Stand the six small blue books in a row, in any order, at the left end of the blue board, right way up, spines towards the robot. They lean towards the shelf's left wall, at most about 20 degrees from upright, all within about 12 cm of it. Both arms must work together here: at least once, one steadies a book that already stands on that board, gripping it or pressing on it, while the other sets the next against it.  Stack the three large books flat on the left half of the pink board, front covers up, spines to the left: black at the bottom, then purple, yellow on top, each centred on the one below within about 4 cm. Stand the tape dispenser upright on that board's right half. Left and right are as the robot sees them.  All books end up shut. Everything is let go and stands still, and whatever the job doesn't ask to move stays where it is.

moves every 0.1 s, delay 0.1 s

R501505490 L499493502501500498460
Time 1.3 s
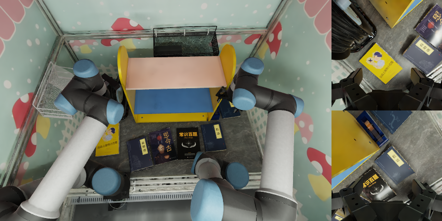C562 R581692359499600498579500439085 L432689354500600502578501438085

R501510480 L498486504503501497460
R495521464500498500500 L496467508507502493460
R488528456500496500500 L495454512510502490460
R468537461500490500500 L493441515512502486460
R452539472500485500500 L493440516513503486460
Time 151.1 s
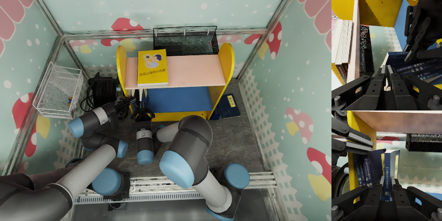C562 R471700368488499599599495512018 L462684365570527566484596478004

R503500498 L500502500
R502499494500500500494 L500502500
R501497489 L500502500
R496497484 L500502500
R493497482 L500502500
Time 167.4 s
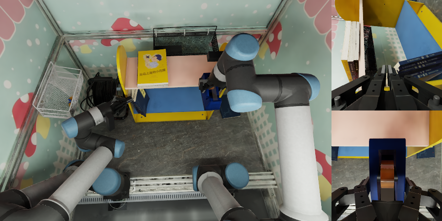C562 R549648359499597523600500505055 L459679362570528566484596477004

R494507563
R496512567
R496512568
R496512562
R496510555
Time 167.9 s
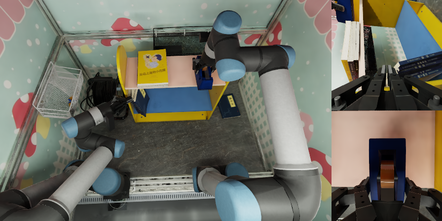C562 R545652388499597522600500505055 L459679362570528566484596477004

R497508539
R498505527
R499503512
R500501506
hold
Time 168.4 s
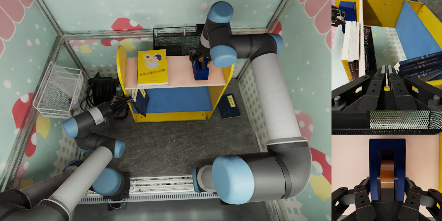C562 R544654399499597522600500505055 L459679362570528566484596477004

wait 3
R500502501
R500503500
R500506500
R500508500
R500508500
R500505499
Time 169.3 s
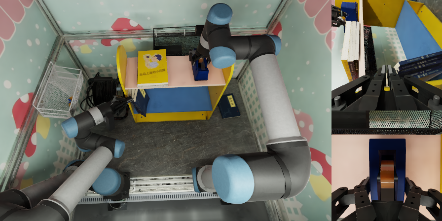C562 R544656399499597522600500505055 L459679362570528566484596477004

R500503499500500500530
R500500499500500500530
R500500499500500500530
R500500498500500500522
R500501498500500500509
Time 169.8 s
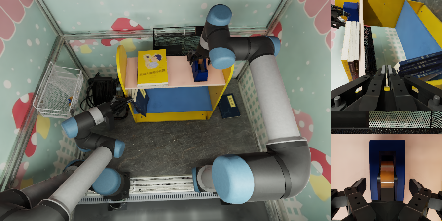C562 R544657399499597522600500505085 L459679362570528566484596477004

hold
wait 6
R500498500
R500496499
R500484497
R500474495
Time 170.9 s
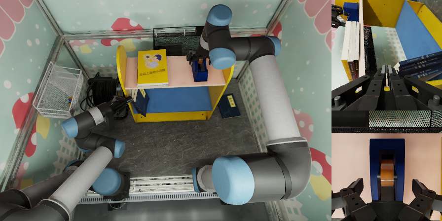C562 R544656398499598522600500505085 L459679362570528566484596477004

R500466494
R500468494
R500477496
R500485498
R499495500
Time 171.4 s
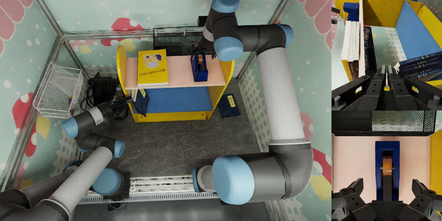C562 R544643396499597523600500505085 L459679362570528566484596477004

R499498501
R500501502
R500501502
R500501502
hold
hold
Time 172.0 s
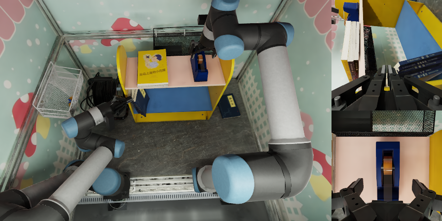C562 R544643396499597522600500505085 L459679362570528566484596477004

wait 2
R502499491
R503499483
R506497460
R509496445
R512495430
R513495428
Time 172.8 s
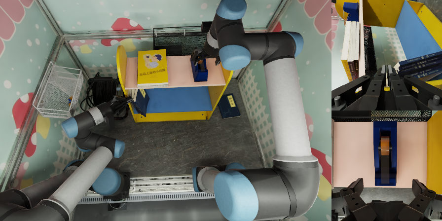C562 R547642382499598522600500505085 L459679362570528566484596477004

R517502433
R521509440
R529523452
R534530459
R542543472
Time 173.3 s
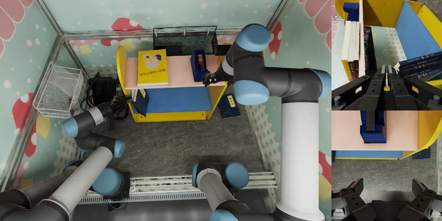C562 R558646356499598522600500505085 L459679362570528566484596477004

R547550479
R550558488
R551560490
R549562497
R549561499
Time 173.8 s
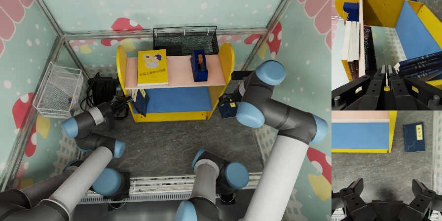C562 R582673349499598522600500505085 L459679362570528566484596477004

R546562506
R546563509
R544565515
R544566517
R540564521
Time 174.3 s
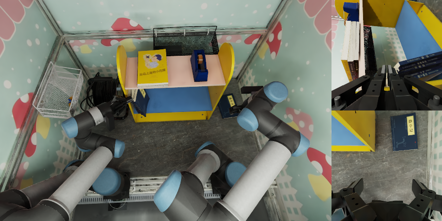C562 R602701354499597522600500505085 L459679362570528566484596477004

R537562524
R531557533
R527555538501500500500
R519549548
R514546552
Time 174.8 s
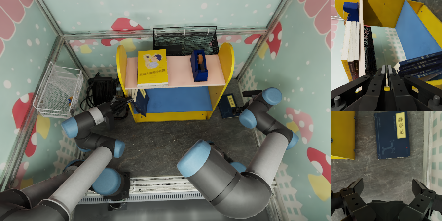C562 R616726370499597523600500505085 L459679362570528566484596477004

R508541560501500501500
R506539562
R504534558502500500500
R503531552
R502521536
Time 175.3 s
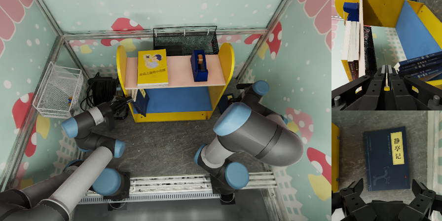C562 R618743396499597525600500505085 L459679362570528566484596477004

R502514525
R501505510
R500502504
hold
hold
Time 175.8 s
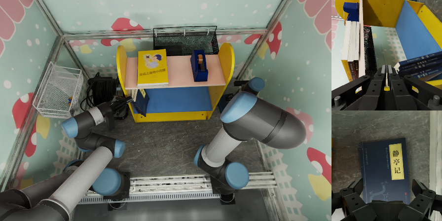C562 R618746402499597525600500505085 L459679362570528566484596477004

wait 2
R499502506501500500500
R498504511502499500500
R496511526503498500500
R494516536504497500500
R493521547505496501500
R492521548505496501500
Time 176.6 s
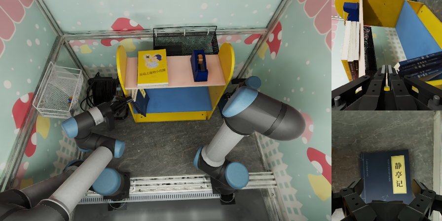C562 R616751414498595530600500508085 L459679362570528566484596477004

R492522549505496501500
R491522549505496500500
R493525540505496500500
R495527530503497500500
R498526514
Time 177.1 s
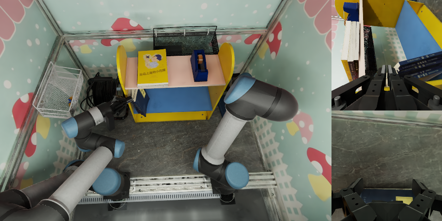C562 R612760432496593536599499514085 L459679362570528566484596477004

R499522506
R499515500
R500510500
R500507500
R500507500
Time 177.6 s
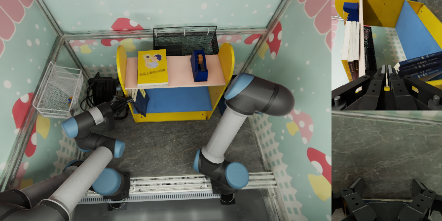C562 R612767434495593537599499515085 L459679362570528566484596477004

R500505500
R500504500
R500503500
R500502500
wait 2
R500501499
R500500497
R501499490500502501500
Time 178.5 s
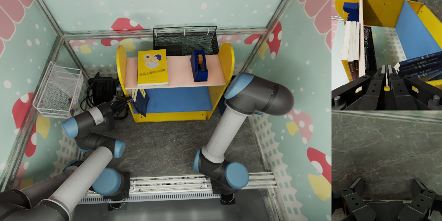C562 R611768434495593537599499515085 L459679362570528566484596477004

R503497484499503500500
R506497470498507500500
R508498460497510500500
R507498452496513500500
R506498453496512500500
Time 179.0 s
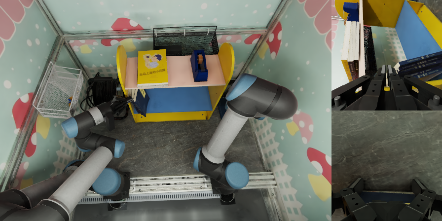C562 R614768421498594534600501504085 L459679362570528566484596477004

R500500500500500500500
R500500500500500500500
R498502508
R501499511
R500498499
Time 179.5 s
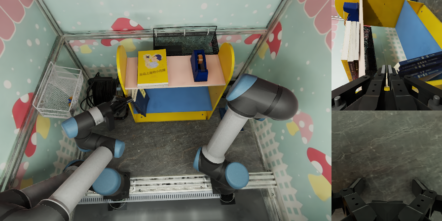C562 R614768423498594534600500506085 L459679362570528566484596477004

R500499505
R500499504
R499499503
hold
hold
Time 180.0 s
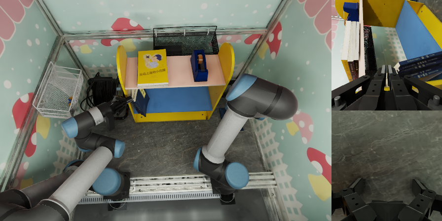C562 R613768424497594534600501506085 L459679362570528566484596477004

hold
R500497500
R500496500
R500492499
R500489499
R500489489499500500500
R500492480498500500500
R500495470497500499500
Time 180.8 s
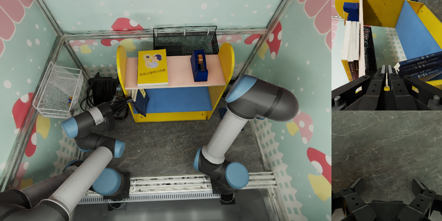C562 R613765421497594533600501506085 L459679362570528566484596477004

R500496467496500499500
R500500471497500499500
R501502478
R501505488
R501505493
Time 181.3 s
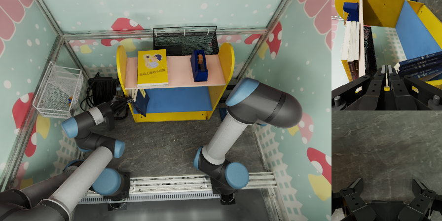C562 R613766409498596529600500506085 L459679362570528566484596477004

R501504497
R501503497
R501502498
hold
hold
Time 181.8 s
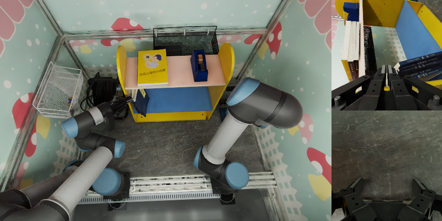C562 R613767408498596529600500506085 L459679362570528566484596477004

hold
R500501498
R500501497
R500501494
R501500493
R501500490
R501499490499500500500
R501499487
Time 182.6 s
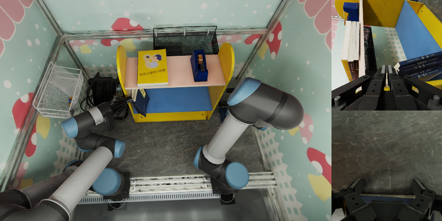C562 R614768405498596529600500506085 L459679362570528566484596477004

R501498486499501500500
R502498482499503499500
R502498481498504499500
R502498480498504499500
R501498480498503500500
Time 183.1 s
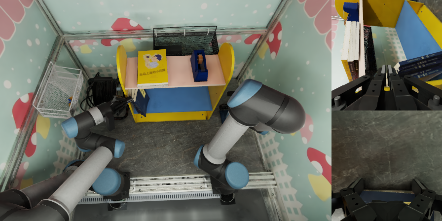C562 R614768397499597526600500502085 L459679362570528566484596477004

R501498479498504500500
R501498479498504500500
R501498479498504500500
R501498479498503500500
R501498479498503500500
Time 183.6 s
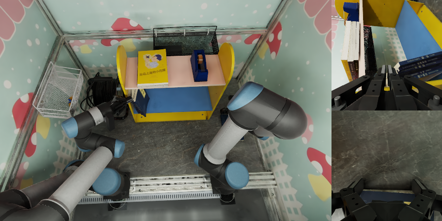C562 R615768388500597523600500497085 L459679362570528566484596477004

R500498479
R500498479498502500500
R500499479
R500499479498502500500
R499499479498501500500
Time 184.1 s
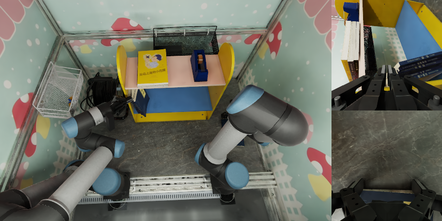C562 R615768378500598520600501494085 L459679362570528566484596477004

R499498482498502500500
R500498484
R500498489499501499500
R501499492
R500494497
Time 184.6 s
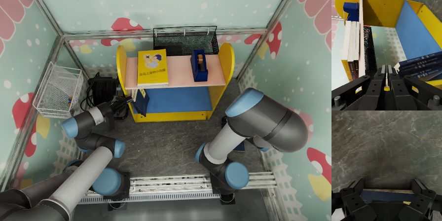C562 R615768371501599517600500492085 L459679362570528566484596477004

R500490499
R500478501500502500500
R501472501500503500500
R501471496500515499500
R500477490501525499500
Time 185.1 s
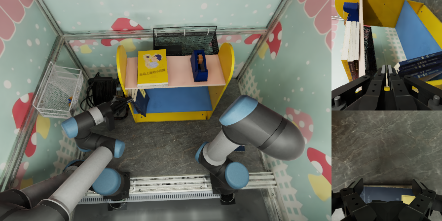C562 R615760371502599516599500487085 L459679362570528566484596477004

R500485482501539499500
R499488478501544499500
R499491476501548498500
R499491476501548498500
R499492476501548499500
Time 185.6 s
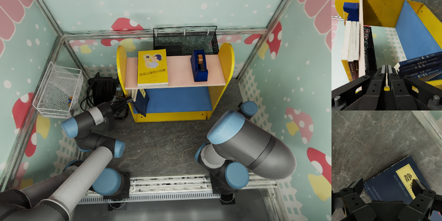C562 R615755361514598512569499428085 L459679362570528566484596477004

R498492475501548499500
R498492477501543499500
R498493480501538499500
R499495486501527499500
R499496491500518499500
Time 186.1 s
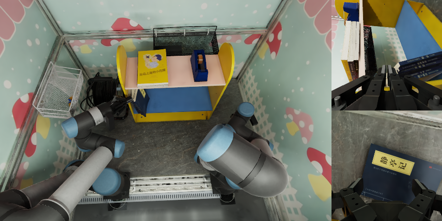C562 R614752351520598502512500401085 L459679362570528566484596477004

R499498496500508499500
R500498499
hold
hold
hold
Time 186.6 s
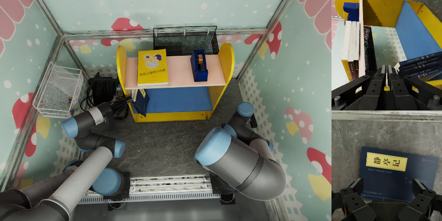C562 R614752350520598501505500400085 L459679362570528566484596477004

R507500500
R513501499500502499500
R530505498500504498500
R541507498500506496500
R550510497500507496500
R550511497499508496500
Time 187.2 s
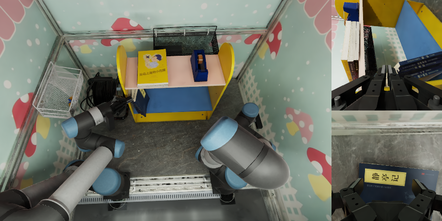C562 R625754350523597500500500400085 L459679362570528566484596477004

R539517497499506497500
R527522499500504497500
R510527499
R503527500
R494521500
